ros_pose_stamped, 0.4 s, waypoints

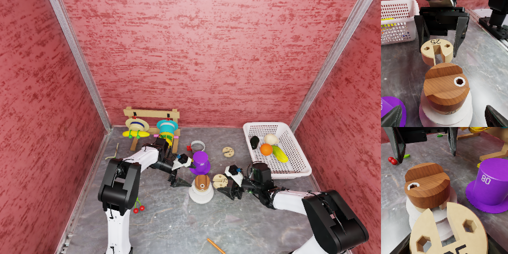R 319 -79 100, 32 86 -39, 93 -36 -3, 66. L 337 63 127, -20 -91 -36, -98 21 0, 85. Camera -97 72 888, 69 0 -72, 1 -100 2
right_pose: {position: {x: 0.3186, y: -0.0792, z: 0.1000}, orientation: {x: -0.692, y: -0.465, z: -0.448, w: 0.323}}
right_gripper: {position: 0.0655}
left_pose: {position: {x: 0.3368, y: 0.0626, z: 0.1269}, orientation: {x: 0.518, y: -0.640, z: 0.356, w: 0.442}}
left_gripper: {position: 0.0848}

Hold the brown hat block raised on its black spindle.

right_pose: {position: {x: 0.3182, y: -0.0789, z: 0.1032}, orientation: {x: -0.687, y: -0.470, z: -0.449, w: 0.325}}
right_gripper: {position: 0.0528}
left_pose: {position: {x: 0.3336, y: 0.0578, z: 0.1374}, orientation: {x: 0.500, y: -0.627, z: 0.368, w: 0.470}}
left_gripper: {position: 0.0851}
